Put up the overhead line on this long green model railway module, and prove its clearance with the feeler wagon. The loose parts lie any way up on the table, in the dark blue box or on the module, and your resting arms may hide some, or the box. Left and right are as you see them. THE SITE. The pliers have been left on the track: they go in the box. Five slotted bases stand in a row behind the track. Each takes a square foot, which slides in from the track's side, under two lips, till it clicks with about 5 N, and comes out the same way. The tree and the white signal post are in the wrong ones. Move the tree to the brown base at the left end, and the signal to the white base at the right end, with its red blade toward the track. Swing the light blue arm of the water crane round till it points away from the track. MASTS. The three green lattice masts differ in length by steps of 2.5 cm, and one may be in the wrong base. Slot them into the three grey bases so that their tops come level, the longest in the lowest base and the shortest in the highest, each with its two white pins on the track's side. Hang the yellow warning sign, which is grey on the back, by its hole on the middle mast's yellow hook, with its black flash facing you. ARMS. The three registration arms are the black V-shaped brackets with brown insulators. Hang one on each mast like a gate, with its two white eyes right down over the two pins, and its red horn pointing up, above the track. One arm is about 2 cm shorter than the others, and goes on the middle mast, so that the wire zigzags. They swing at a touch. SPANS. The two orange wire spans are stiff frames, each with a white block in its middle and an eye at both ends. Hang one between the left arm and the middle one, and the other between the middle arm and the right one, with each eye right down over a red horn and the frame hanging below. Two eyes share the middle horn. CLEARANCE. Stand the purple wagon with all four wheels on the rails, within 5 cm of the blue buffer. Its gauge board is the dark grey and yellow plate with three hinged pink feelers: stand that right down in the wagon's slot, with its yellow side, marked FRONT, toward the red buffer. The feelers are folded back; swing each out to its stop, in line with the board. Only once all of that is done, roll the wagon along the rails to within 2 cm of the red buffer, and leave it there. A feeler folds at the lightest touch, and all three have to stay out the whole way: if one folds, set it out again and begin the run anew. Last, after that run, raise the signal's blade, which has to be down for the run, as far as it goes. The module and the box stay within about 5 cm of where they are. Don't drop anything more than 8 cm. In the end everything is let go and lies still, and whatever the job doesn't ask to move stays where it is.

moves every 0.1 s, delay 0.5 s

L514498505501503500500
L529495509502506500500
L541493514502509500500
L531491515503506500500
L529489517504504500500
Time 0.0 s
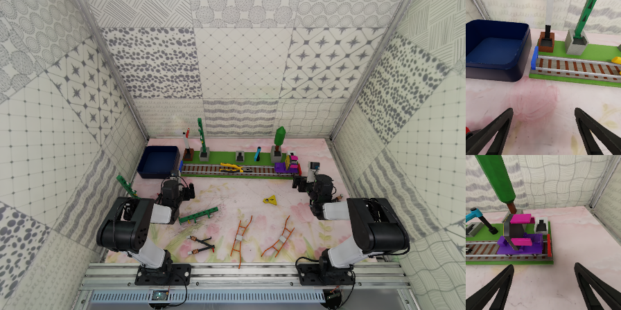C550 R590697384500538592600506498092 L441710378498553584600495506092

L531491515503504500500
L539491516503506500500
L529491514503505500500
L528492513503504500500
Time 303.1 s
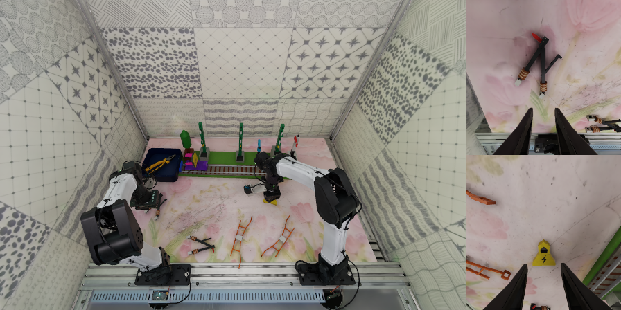C550 R544709361500600500491500600051 L416704344504600505600496508033

R502516500
R502515500
R500517502
R499518504
R499517503
R500518502
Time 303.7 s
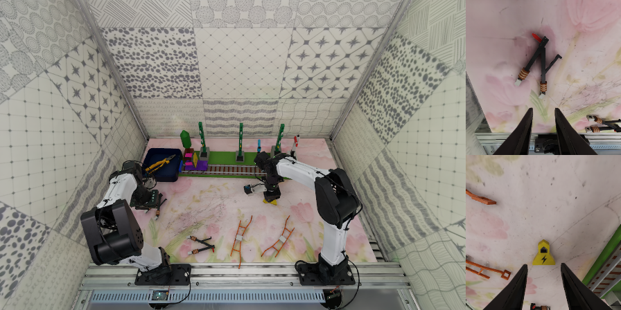C550 R544710361500600500491500600051 L416704344504600505600496508033

R500519502
R500519502
R500521501
R500522501
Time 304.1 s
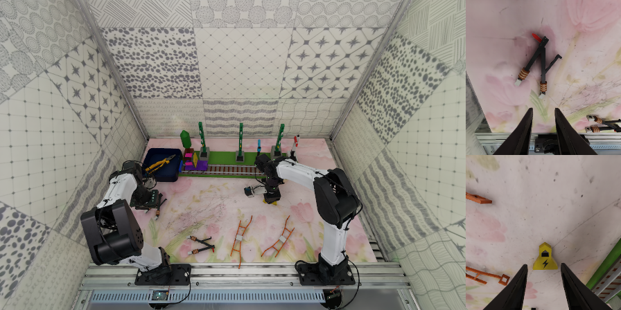C550 R544712360500600501492499600051 L416704344504600505600496508033

R501521500
R501520500
R501519500
R501518499
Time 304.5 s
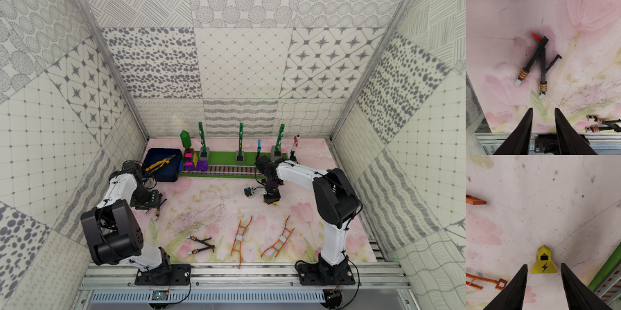C550 R544714361499600502492498600051 L416704344504600505600496508033

R502517499
R502515498
R502514499
R502514499
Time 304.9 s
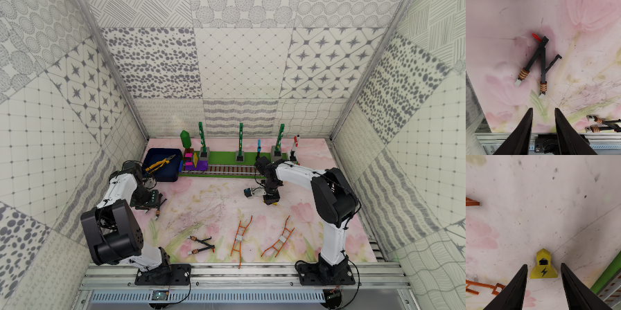C550 R544716361499600503492497600051 L416704344504600505600496508033

R502514499
R502512498
R501507499
R500502500
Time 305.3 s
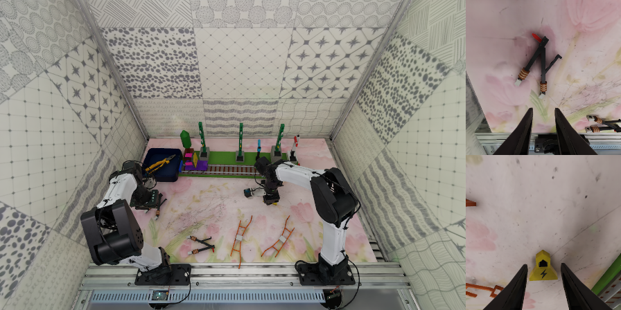C550 R544717361498600503492497600051 L416704344504600505600496508033

hold
hold
hold
R500500500500500500460
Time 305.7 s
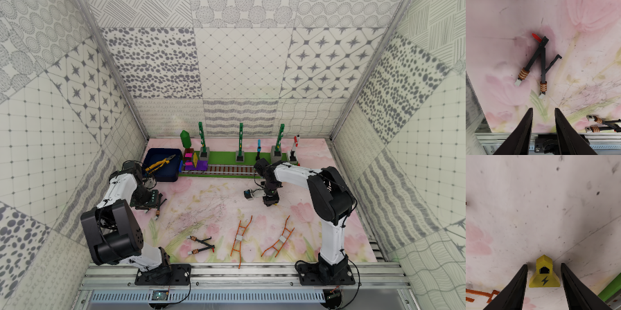C550 R544720361500600501492499600051 L416704344504600505600496508033

R500500500500500500460
R500500500500500500467
R500500500500500500479
R500500500500500500479
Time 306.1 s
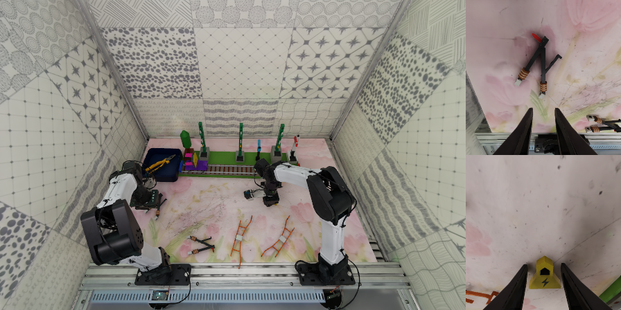C550 R544720361500600500492500600051 L416704344504600505600496508033

R500500500500500500479
hold
hold
hold
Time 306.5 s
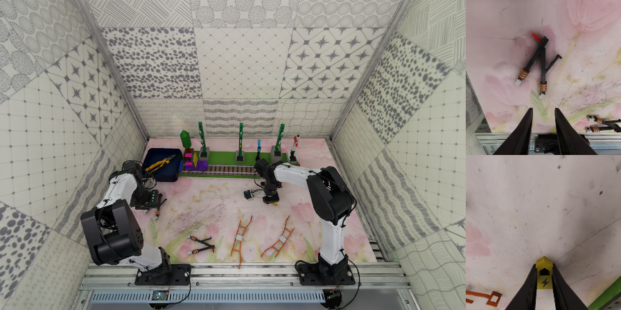C550 R544720361500600500492500600022 L416704344504600505600496508033

hold
R500494502
R500488503501500499490
R500476503
R500464503
R495463509506505504490
R492465515511510508490
R489467519515515513490
R485468524517517516490
R484469525517518518490
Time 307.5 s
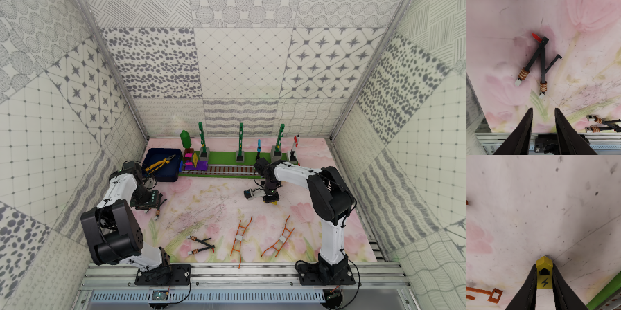C550 R544719361500600500492500600022 L416704344504600505600496508033

R481469527517518519490
R479469528518518521490
R477470529519518521490
R477470530520519522490
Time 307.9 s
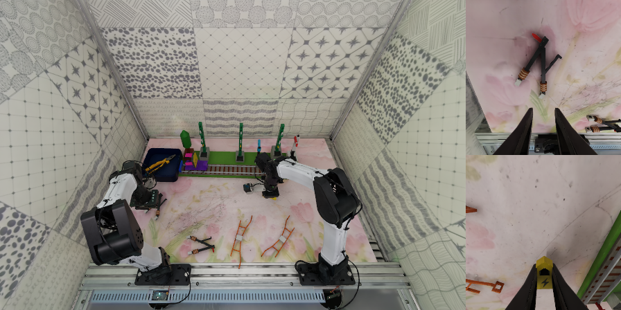C550 R543712365495600508499492600022 L416704344504600505600496508033

R476469532520519522490
R476467533521519523490
R475465535522518523490
R476465535523519523490
